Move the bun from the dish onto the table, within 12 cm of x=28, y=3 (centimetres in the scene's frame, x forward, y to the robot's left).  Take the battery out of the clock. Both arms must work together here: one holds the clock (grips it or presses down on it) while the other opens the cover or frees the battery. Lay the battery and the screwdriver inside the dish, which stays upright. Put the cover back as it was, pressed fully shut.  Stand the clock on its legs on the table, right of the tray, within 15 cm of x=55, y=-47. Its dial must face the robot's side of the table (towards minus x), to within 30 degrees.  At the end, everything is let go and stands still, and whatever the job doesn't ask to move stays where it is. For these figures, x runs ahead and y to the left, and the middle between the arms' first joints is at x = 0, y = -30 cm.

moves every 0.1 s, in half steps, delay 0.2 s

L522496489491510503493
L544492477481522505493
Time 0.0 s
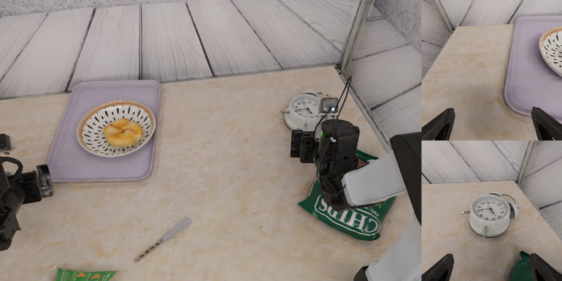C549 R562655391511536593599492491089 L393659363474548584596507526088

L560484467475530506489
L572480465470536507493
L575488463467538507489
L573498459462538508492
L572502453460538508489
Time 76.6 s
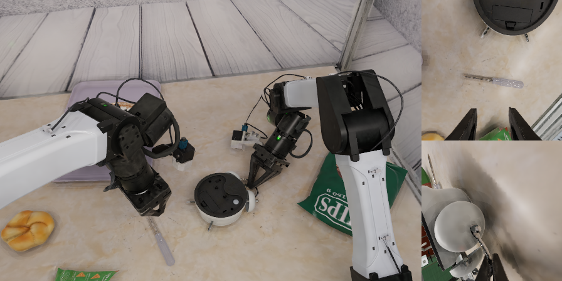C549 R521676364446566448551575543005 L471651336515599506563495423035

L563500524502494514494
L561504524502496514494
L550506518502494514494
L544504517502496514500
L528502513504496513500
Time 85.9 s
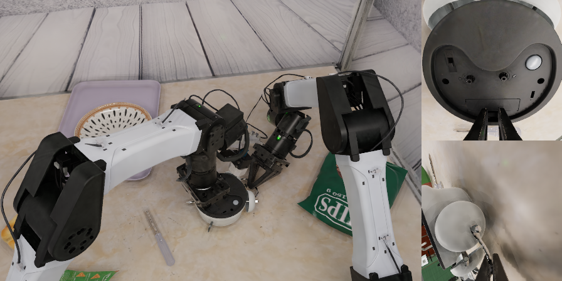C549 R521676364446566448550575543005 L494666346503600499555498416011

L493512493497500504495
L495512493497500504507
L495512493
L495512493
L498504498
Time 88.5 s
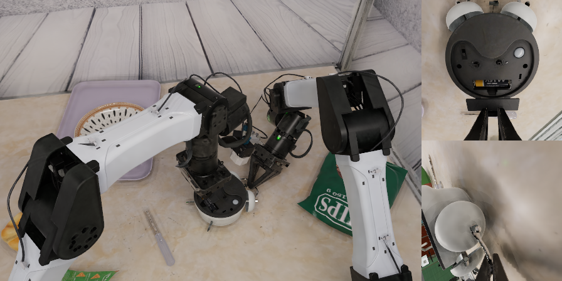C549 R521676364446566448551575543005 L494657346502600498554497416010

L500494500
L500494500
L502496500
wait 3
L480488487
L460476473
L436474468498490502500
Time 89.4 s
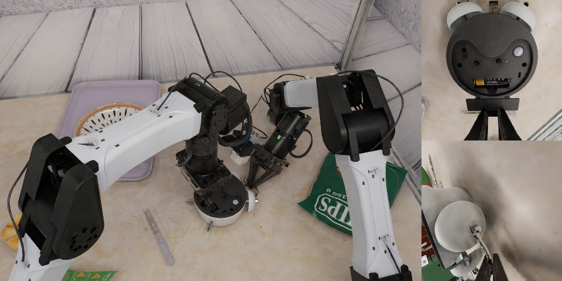C549 R521676364446566448550575543005 L494656346502600498554497416010

L429456477502480498500
L428458493504468499500
L425474498502458502500
L423492500497450506500
L419500497495448507500
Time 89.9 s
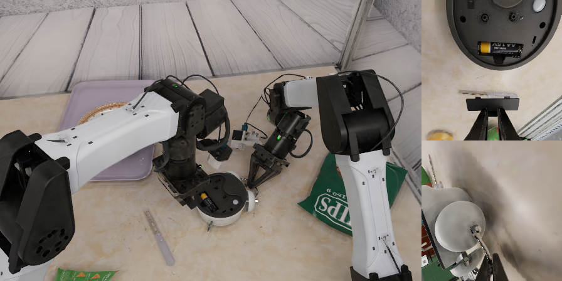C549 R521676364446566448550575543005 L482654342498600493562496422010

L417496497497446508500
L420490495497446508500
L422490496499448508500
L422494494499450508500
L421506488499458508500
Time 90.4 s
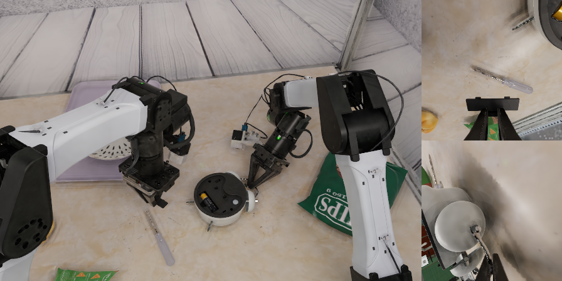C549 R521676364446566448550575543005 L466657342495599486584497446010

L425514488499466506500
L431526489504480503500
L436534492506488501500
L442538495508496499500
L447536500511502498500
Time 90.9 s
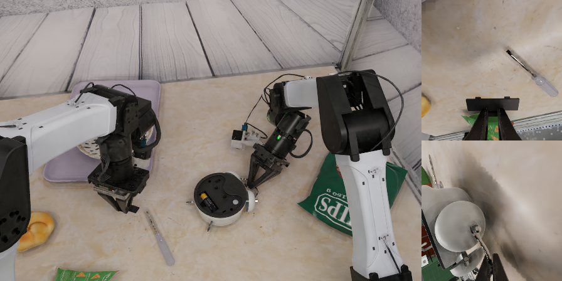C549 R521676364446566448550575543005 L451663340494597478595499468010

L461524506512504498500
L467518507514506500500
L472512510514506500500
L473512506512506500500
L473508504510506502500
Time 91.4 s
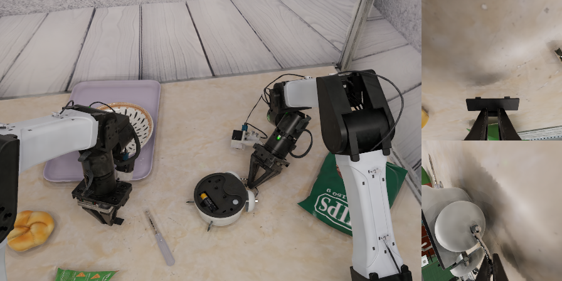C549 R521676364446566448550575543005 L442672338495597478596498471010

L479506503510506502500
L488504502508506501500
L489504502508504501500
L491504503508504501500
L490510498506502503500
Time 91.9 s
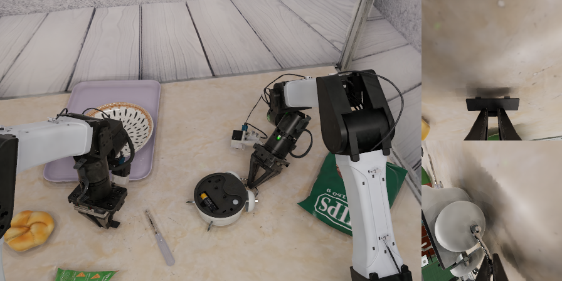C549 R521676364446566448550575543005 L439675338496598480595498470010

L490510496
L490506496
L490502496
L491500494
L489500494
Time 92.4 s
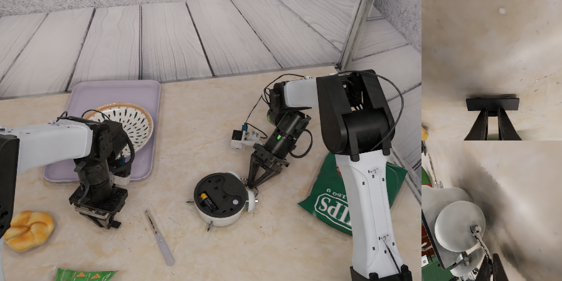C549 R521676364446566448550575543005 L440677339496598482595498470010

L489500492
L489500492
L489500492
L489500492
L489500492
L491498494
L491498494
L493498495
L493498495
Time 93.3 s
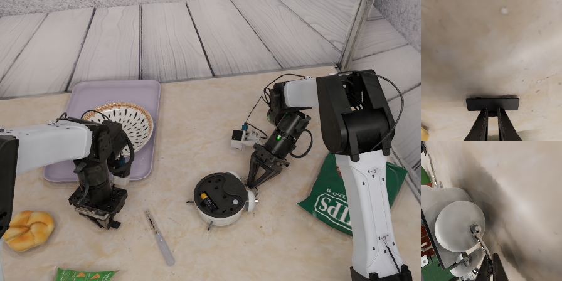C549 R521676364446566448550575543005 L439677339496598483595499470010

L493498495
L495498495
L494498497
L494498497
L494498497
L495498495500502502514
L495498495
L496498497
L498498498500500500494
L498498498500500500495
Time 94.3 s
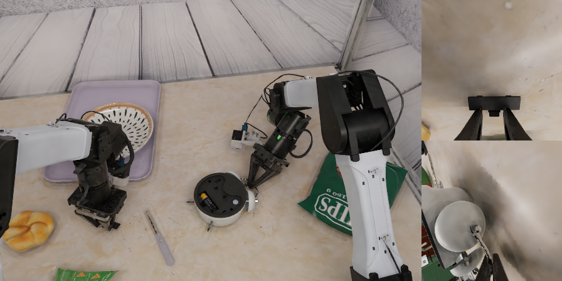C549 R521676364446566448550575543005 L438677339495598483595500469023

L498498498500500500494
hold
hold
hold
hold
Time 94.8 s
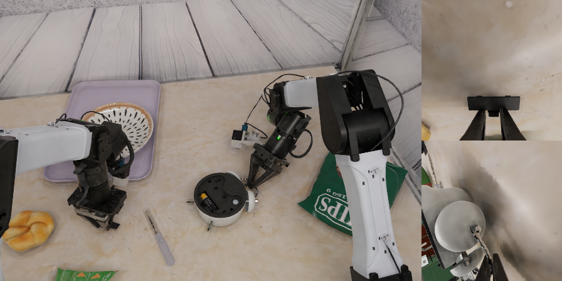C549 R521676364446566448550575543005 L438677338494598483595500469016

hold
L500498500500500500506
L500498500500500500505
hold
hold
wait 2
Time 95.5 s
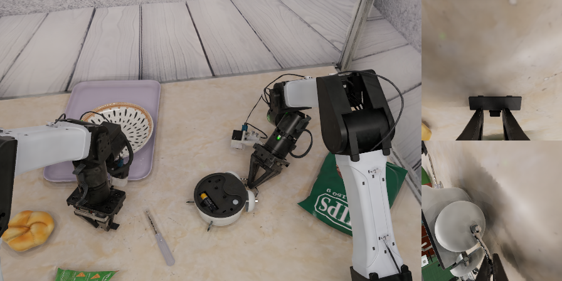C549 R521676364446566448550575543005 L438677338494598483595500469021

L502478500
L502458500
L506440501
L509426507507498497500
L515430508512494498500
L520442501516490501500
L530462501524482502500
L536476502530476503500
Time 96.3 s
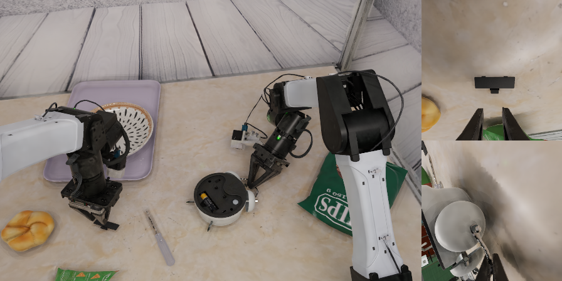C549 R521676364446566448550575543005 L438669338494599484595501469021

L542488501536472504500
L543492509540470502500
L544492519544466503500
L543490523546466501500
L542488527548464502500
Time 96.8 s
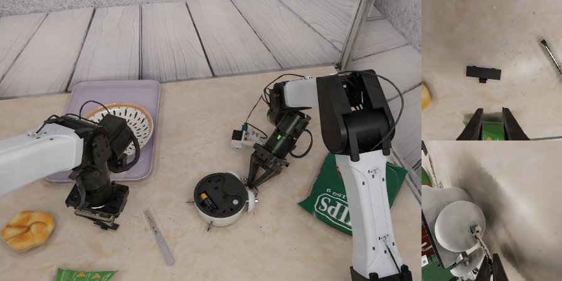C549 R521676364446566448550575543005 L444665335492600500598508481021

L543488525549464500500
L543486525549462500500
L543484525549462500500
L542484527551462500500
L541482525551462500500
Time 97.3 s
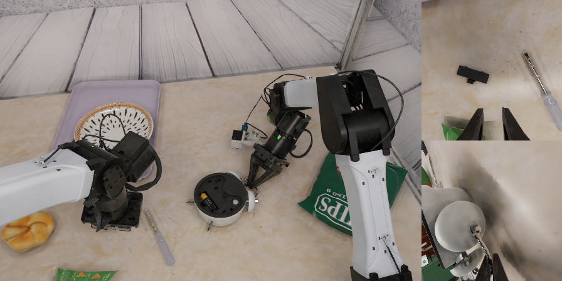C549 R521676364446566448550575543005 L451665334487597521599514499021

L539482522553462500500
L537480522553462498500
L537480522553462498505
L535484520551462500505
L536488518551462500500
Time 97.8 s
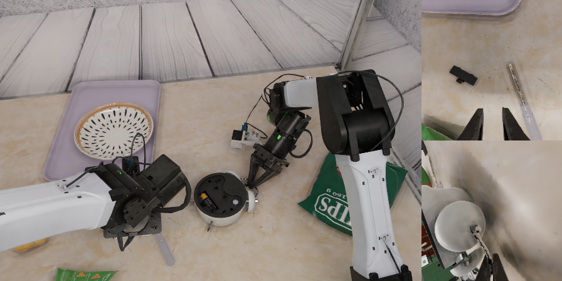C549 R521676364446566448550575543005 L458663334479588542597514519022

L536490518548464502500
L537486520549466500500
L537484522549468498500
L527496519541474498500
L518506515531480499500
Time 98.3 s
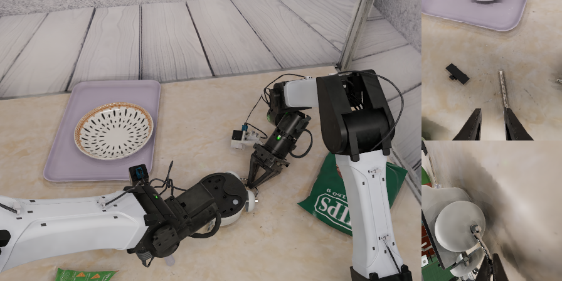C549 R521676364446566448550575543005 L465663334469576557592510538025

L512506512522486499500
L512506512518490499500
L515506510514494498500
L515510510512496498500
L515514510511498498500
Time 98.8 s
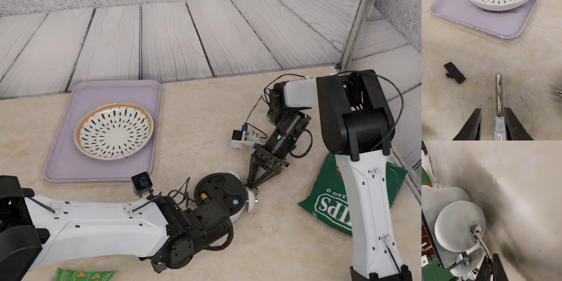C549 R521676364446566448550575543005 L466665335462569562588505548025

L513518508510500500500
L511516506508500501500
L507512505508500503500
L507506505508500503500
L508504503508500501500
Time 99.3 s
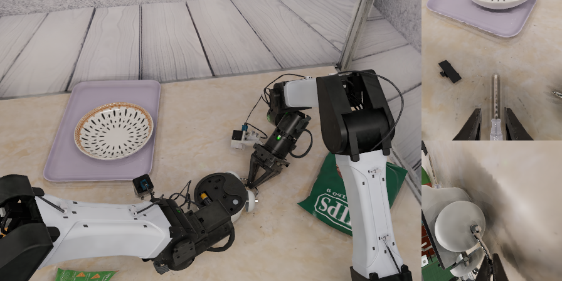C549 R521676364446566448550575543005 L467667336463568563587503549025

L508504503508500503500
L506504503506500503500
L506504503506500503500
L506504503506500503500
L506504503506500503500
L506504503506500503500
L506504503506500503500
L506504503506500503500
L506502503
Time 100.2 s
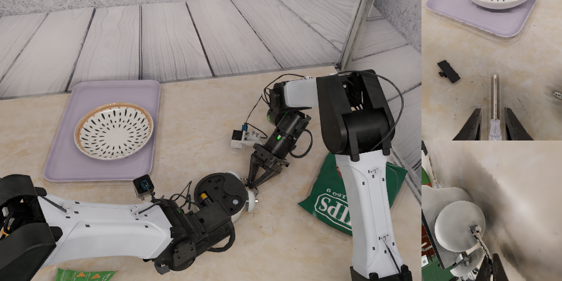C549 R521676364446566448550575543005 L467668336463568564587502549025

L506498503
L504496503
L504496503
L504498503
L504498503
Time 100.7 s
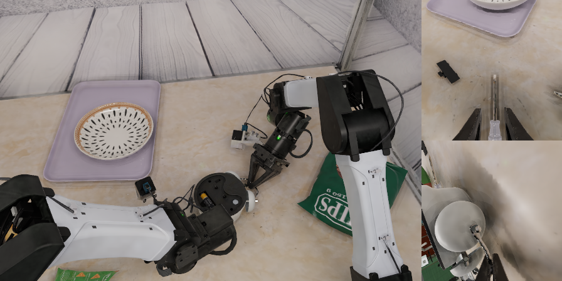C549 R521676364446566448550575543005 L467668336462566565587503549025

L504498503
L504498503
L504498503
L504498501
L504498501
L504498501
L504498503
L504498503
L498506514
L492512525500502498500
L492512523
L484516526
L482518523
L482520523497504504500
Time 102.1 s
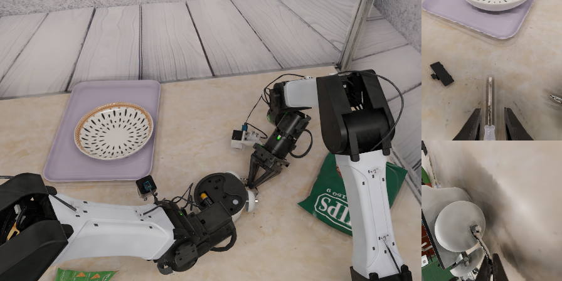C549 R521676364446566448550575543005 L468669338463566566588500548025

L485518518497504504500
L488518512497504504500
L490520511
L489520508
L487522506
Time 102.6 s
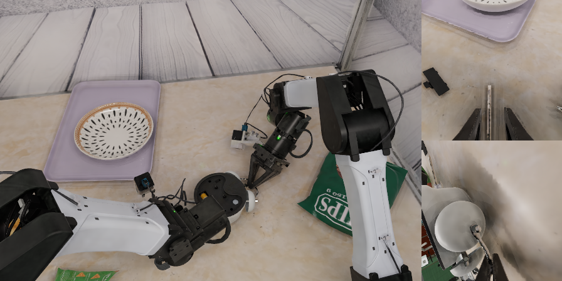C549 R521676364446566448550575543005 L466672342464565567588500547025

L489522504
L489518504
L489514502
L489508502
L489506502
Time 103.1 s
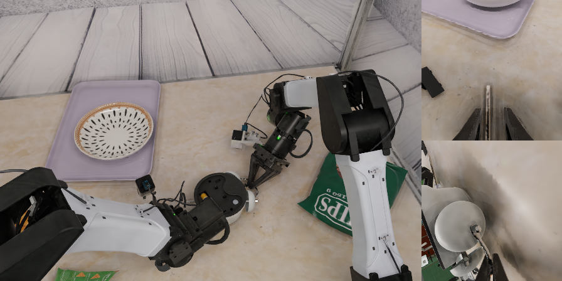C549 R521676364446566448550575543005 L466675342464565567588500547025

L488506502
L488506500
L488506500
L488506500
L488506500
L488506500
L490506500
L496504501
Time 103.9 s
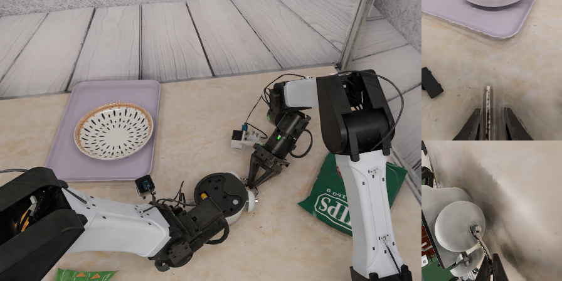C549 R521676364446566448550575543005 L465675343464565567588501547025

hold
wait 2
L500502500
L498504500
L496506499
L496506499
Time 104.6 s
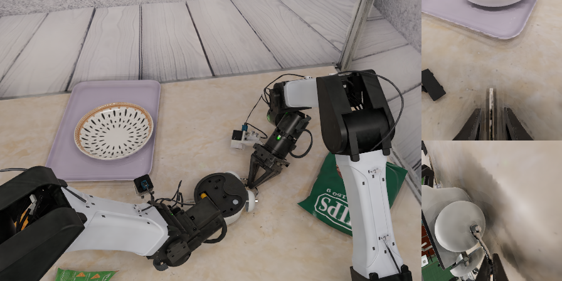C549 R521676364446566448550575543005 L464675343463565567588502547025

L498510500
L500514500
L500518500
L500520498
L500514498
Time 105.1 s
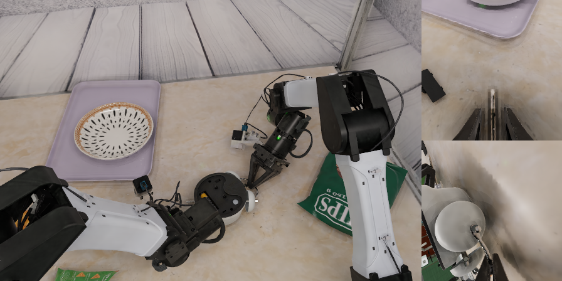C549 R521676364446566448550575543005 L464677343463565567588502547025

L502508500
L502504500498502498475
L502506498498500498475
L500504498498500498491
L501506496
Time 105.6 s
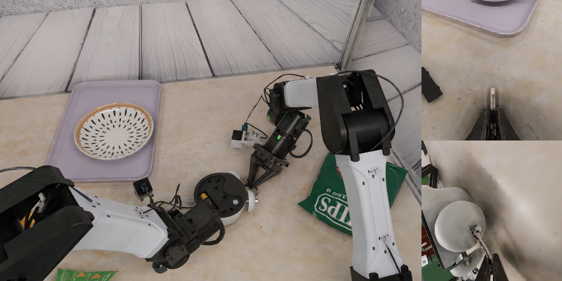C549 R521676364446566448550575543005 L464678343463565567588502547007

L501506496
L501506496
L501506496
L501506496
L501506496
L501506496
L501506496
L501506496
L501506496
L501506496
R500500500500500500490 L501480496492508497497
L503452496489514494497
L505432497485522492497
